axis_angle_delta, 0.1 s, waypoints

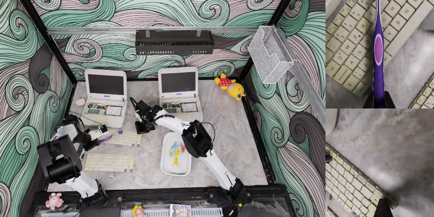R 345 135 16, -2 42 -91, 34 -85 -40, 0. L 282 364 30, 16 -30 -94, -87 -49 1, 13. Camera -111 33 987, 53 -3 -84, -3 -100 1

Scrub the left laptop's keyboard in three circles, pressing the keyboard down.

right position: -0.6 -0.9 -1.5; rotation: -0.87 0.46 -0.15 3.4
left position: -3.2 -1.1 -0.2; rotation: -0.65 0.73 0.22 0.5; gripper: 1.1
